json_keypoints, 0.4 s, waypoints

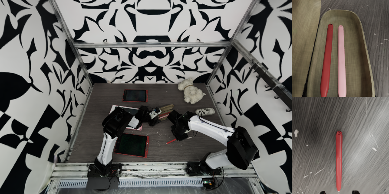R 182 -153 73, 0 0 -100, -92 -40 0, 30. L 355 -50 13, 29 -83 -47, -94 -34 3, 54. Camera -121 71 887, 62 -2 -78, -2 -100 1
{"right": {"points": [183.0, -153.0, 192.9, 205.2, -143.0, 72.8, 159.6, -162.8, 73.0]}, "left": {"points": [320.6, 50.3, 70.0, 320.6, -62.3, 14.2, 390.3, -36.7, 12.2]}}

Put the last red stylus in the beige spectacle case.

{"right": {"points": [191.1, -159.1, 141.3, 214.9, -147.8, 21.7, 169.2, -167.5, 21.1]}, "left": {"points": [320.6, 50.5, 70.1, 339.5, -55.2, 13.8, 371.5, -43.4, 12.8]}}
